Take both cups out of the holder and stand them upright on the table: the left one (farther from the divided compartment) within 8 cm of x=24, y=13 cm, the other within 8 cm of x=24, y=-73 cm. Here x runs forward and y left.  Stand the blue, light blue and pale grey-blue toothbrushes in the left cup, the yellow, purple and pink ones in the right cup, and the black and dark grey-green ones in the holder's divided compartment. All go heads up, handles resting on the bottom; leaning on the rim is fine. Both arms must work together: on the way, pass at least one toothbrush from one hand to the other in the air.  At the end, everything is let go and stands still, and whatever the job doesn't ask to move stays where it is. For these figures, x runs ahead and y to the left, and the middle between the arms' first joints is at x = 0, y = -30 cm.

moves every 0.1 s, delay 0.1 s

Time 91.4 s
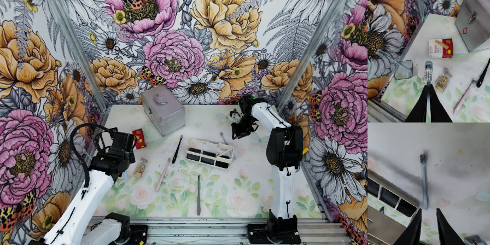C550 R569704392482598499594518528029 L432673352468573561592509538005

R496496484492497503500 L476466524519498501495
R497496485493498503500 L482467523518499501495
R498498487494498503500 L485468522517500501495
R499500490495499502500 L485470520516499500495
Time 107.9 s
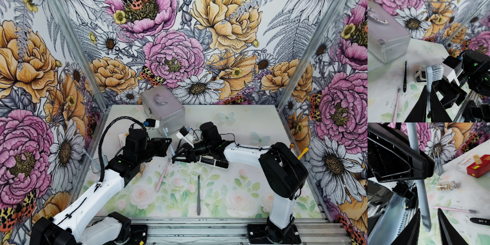C550 R489680351405527483501555583033 L487663363561541568577450462006

R508491505502500502500 L495513498496498502495
R520489506502501501500 L493510496497498502495
R531487505501501500500 L491505494498498502495
R535489500500503497500 L483499490499496503495
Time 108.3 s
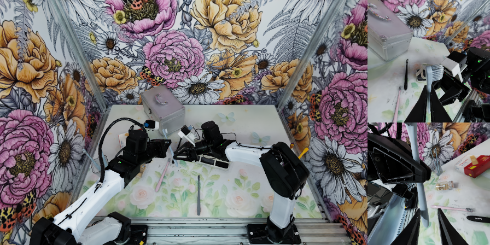C550 R491679353405527485502555583033 L486665362559543568578449464006

R533494495497504493500 L474496489499493505495
R523504487494506489500 L462498491498488508495
R517513486492509485500 L455501494497484512495
R512515489493509486500 L464504497497487511495
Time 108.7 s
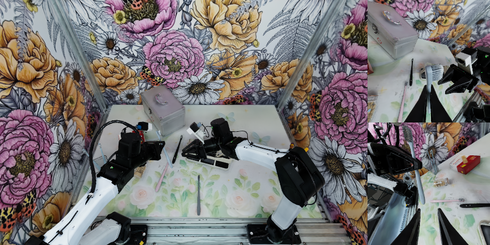C550 R500676353406532491511556582033 L478663358552545572582452470006

R511516490492511485490 L463501499497486512495
R509517488491512484490 L459498500498484512495
R508514489492510487495 L463494501500486511495
R509514490492511486500 L460493500500484512495
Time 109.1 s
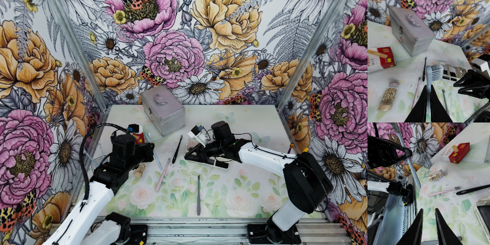C550 R503680351411545498527558577024 L467665357536552577590460485006

R511515490491513484500 L457493499499483513495
R509514490492511486500 L462494500500485511495
R510514489492511485500 L459493499500484512495
R512515489492513484500 L456494499499483513495
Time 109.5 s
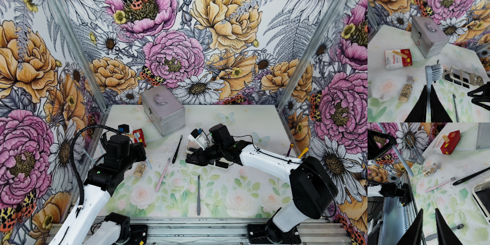C550 R505683348417556503542559569024 L456664357518556581595469500006

R510512491493511486500 L462493499499486511495
R510510491493512486500 L460492499500484512495
R511510492493513485500 L457492498500483513495
R509506493494511488500 L463491499500486511495
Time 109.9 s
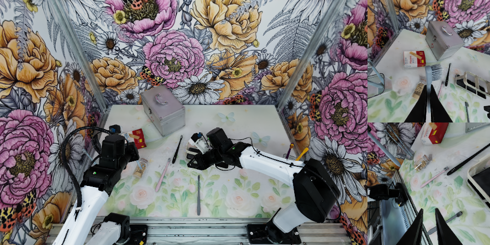C550 R507688345427568507558556559024 L445664357500558582597479515006

R509503493494512487500 L459490498500484512495
R509503493494514486500 L456489498500483513495
R507501494495511488500 L462491499499486512495
R509504493495513487500 L461490499499485512495
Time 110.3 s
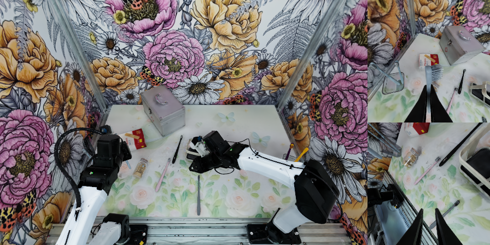C550 R509691343438578509571551549024 L433664356481557580594488531006

R512508493493515484500 L460489498499484512495
R512510490492516481500 L468491499500488510495
R513513489491517480500 L480491500500492507495
R516518489490518478500 L490490502501497505495
